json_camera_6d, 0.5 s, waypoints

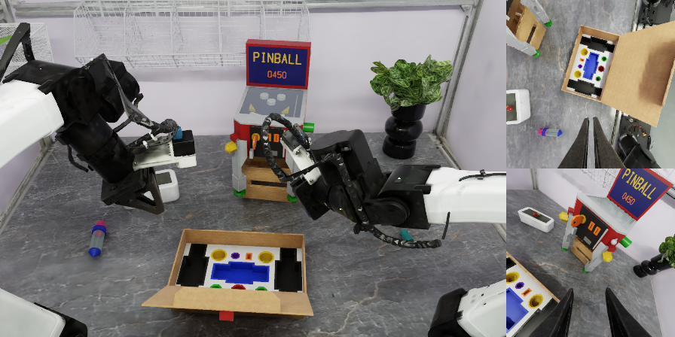R 97 16 781, -28 -17 94, 80 -59 13, 44. L -154 58 687, 43 66 62, 21 60 -78, 5. Camera 678, 0 -81 -58
{"right": {"position": [0.097, 0.016, 0.781], "rotation": [-0.535, -0.787, -0.307, 0.795, -0.592, 0.130], "gripper": 0.044}, "left": {"position": [-0.154, 0.058, 0.687], "rotation": [0.877, -0.464, -0.123, 0.206, 0.595, -0.777], "gripper": 0.005}}

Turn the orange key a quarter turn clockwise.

{"right": {"position": [0.079, 0.002, 0.787], "rotation": [-0.724, -0.638, -0.263, 0.681, -0.722, -0.124], "gripper": 0.044}, "left": {"position": [-0.149, -0.022, 0.730], "rotation": [0.740, -0.656, -0.145, 0.357, 0.567, -0.743], "gripper": 0.020}}
